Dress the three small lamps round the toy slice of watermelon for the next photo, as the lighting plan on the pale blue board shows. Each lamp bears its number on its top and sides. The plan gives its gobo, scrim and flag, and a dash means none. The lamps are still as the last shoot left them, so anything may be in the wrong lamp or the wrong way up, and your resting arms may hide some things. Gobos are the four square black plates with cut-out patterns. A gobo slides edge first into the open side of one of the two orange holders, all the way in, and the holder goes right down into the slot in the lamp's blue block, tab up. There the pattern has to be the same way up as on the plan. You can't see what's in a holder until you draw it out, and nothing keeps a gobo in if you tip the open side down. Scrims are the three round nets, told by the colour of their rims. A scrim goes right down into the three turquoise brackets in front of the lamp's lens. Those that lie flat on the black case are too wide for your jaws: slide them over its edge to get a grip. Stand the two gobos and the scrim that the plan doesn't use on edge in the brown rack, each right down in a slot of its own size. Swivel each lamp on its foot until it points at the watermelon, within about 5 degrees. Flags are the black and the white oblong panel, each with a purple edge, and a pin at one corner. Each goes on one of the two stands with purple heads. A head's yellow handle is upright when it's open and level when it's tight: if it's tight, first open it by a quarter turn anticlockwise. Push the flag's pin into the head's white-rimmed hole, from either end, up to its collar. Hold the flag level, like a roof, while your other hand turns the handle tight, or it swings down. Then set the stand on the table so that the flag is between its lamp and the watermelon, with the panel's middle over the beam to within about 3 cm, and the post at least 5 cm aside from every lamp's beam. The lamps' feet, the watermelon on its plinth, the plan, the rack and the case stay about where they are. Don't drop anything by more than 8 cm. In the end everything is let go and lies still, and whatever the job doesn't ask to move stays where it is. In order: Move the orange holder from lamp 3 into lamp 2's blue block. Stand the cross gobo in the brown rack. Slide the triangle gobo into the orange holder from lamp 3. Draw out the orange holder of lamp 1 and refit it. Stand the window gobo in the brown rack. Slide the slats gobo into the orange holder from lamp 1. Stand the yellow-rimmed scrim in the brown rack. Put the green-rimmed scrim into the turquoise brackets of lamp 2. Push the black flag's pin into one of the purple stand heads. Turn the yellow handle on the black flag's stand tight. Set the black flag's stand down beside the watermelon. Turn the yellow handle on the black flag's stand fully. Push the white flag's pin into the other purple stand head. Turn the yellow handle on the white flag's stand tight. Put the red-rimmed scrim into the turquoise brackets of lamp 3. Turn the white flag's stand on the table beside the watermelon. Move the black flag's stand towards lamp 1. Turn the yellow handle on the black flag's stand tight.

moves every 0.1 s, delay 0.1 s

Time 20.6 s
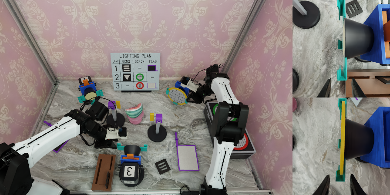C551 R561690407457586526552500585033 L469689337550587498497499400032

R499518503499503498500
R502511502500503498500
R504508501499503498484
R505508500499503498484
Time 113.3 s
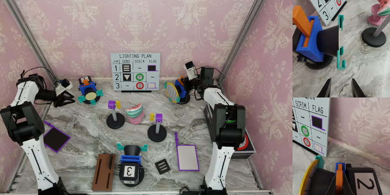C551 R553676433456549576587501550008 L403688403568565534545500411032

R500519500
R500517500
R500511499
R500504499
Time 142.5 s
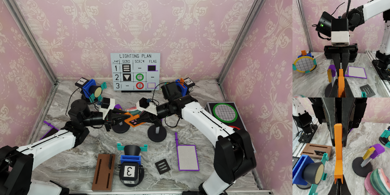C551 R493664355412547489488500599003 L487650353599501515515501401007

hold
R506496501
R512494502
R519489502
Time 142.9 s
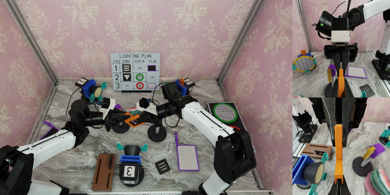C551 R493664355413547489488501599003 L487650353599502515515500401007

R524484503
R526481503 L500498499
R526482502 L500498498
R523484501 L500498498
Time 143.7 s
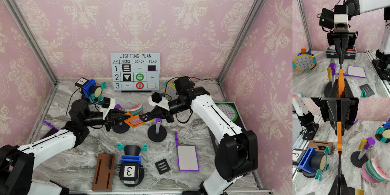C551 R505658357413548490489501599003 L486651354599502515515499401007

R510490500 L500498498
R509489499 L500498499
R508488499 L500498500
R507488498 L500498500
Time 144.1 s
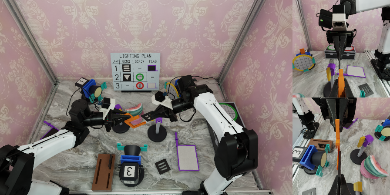C551 R508657357413549490489501599003 L486651353599502514514499401007

R504489498 L500498500
R502490497
R500491497
R500491498
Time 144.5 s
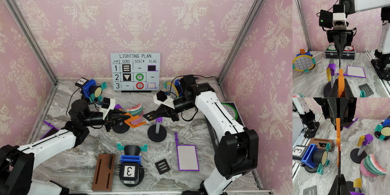C551 R510657357414549490489501599003 L486651353599502514514499401007

R499491499
R499491499
R499491499
R499494499
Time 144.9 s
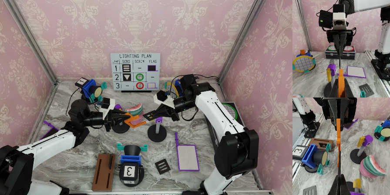C551 R510655357413549490488500599003 L486651353599502514514500401007

R500496499
hold
hold
hold
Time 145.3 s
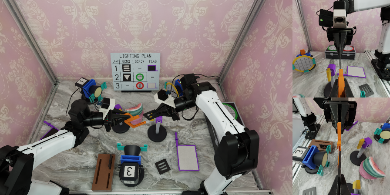C551 R510654357412547489488500599003 L486651353599502514514500401007

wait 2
R493498497498500496498 L496494509499497501494
R487496494497500492498 L493489518497493502494
R478493489494501487498 L487481528495489503494
R472495483492502482498 L483473535494485504494
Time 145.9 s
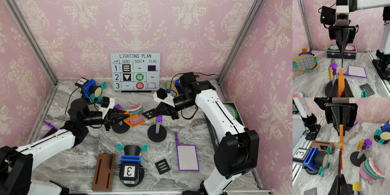C551 R508652356413548488487500599003 L485650355598503517517499402007

R478499485491504482498 L485477530494487504494
R479501483489508479498 L482481527491485506494
R478502482488512477498 L478486527488484507494
R482504484490511480498 L480490522489486507494
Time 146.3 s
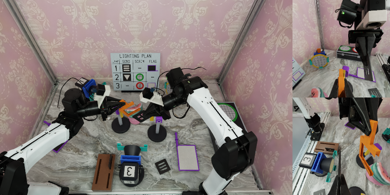C551 R498648350420558484487509599003 L480641364595506531532497405007

R481503482491514480498 L475489519490485507494
R482503482490517478498 L472491517488484508494
R487502488493515482498 L476493513490487507494
R484501484493517482498 L472492510490485507494
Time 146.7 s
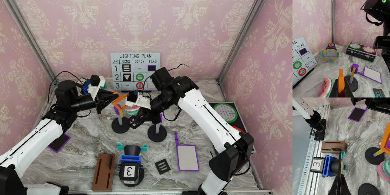C551 R490646342430569483495519598003 L472637371588515546547492412007

R485504483493521481498 L468495507489484508494
R482504480493525480498 L460496506487481510494
R479504477493526481498 L457495503487480511494
R482507481493529482498 L456501496486480511494
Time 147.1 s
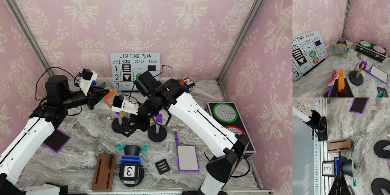C551 R483645333440578485511527596003 L462634374577526558562489423007

R484509486494531483498 L455507491485481512494
R485512487495532484498 L454512487484481512494
R484512488497532486498 L454514484484481512494
R490508496500526490498 L468511486488487509494
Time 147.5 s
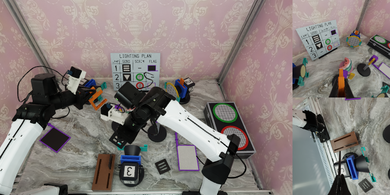C551 R477647323451586489536532588003 L448634372560541569578489439007

R490509499501525492498 L469512483488488509494
R489510498501526492498 L468513482488488510494
R489508499502522494498 L472510485490490508494
R486511496502522493498 L471510481490489508494
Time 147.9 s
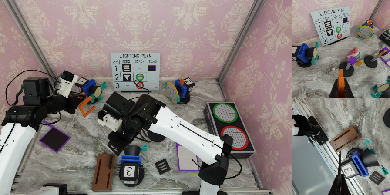C551 R474651319459591494556531577003 L438639368546554571587490452007

R486513497503524493498 L469513478488489509494
R488510499504521495498 L473511480490490508494
R488514497504522494498 L472513477489490509494
R487516498505524494498 L472516475488490509494
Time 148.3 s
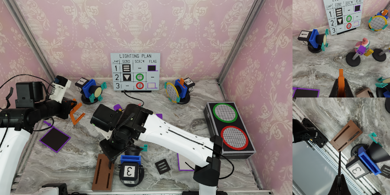C551 R470656314466594497570528566003 L429643363533564570593494463007

R488515500505522495498 L474515477489490508494
R486520497506523495498 L476516477488491507494
R486523497507526495498 L478518478488492507494
R484530496508528494498 L484516483490494505494
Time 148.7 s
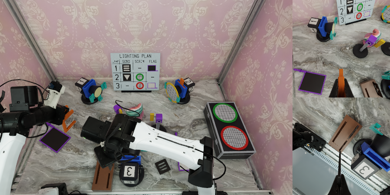C551 R467662310473596501583522552003 L421646356520571567596499473007

R483538495508530493498 L491512488493497503494
R485543498510530493498 L497509493494499501494
R487544500511530493498 L498507495495500500494
R491533504511524495498 L499506496496500499494
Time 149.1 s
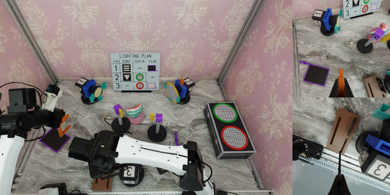C551 R463673304484598508594513531003 L418648354515575565597502476007

R493531506512522496498 L499505497496500499494
R495529507512519497498 L501505498497500499494
R496529506512517497498 L502503499
R498528505512515497498 L501502501
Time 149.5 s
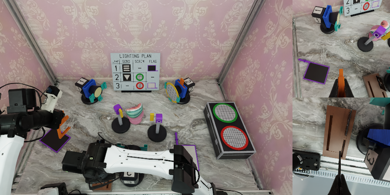C551 R460683303492599513599506513003 L418649353514576563597501476007

R499524506511512497498 L501501501
R500519507511510498498
R500516508511508499498 L501499500
R501515508510506498498 L501498500
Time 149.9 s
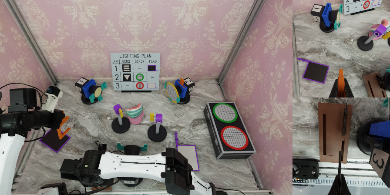C551 R460689302496599516600503503003 L418650353515577562597501476007

R501515507510505498498 L501498500
R501515507510504498498 L501498500
R502515507510504498498 L501498500
R502513507510504498498 L501498500
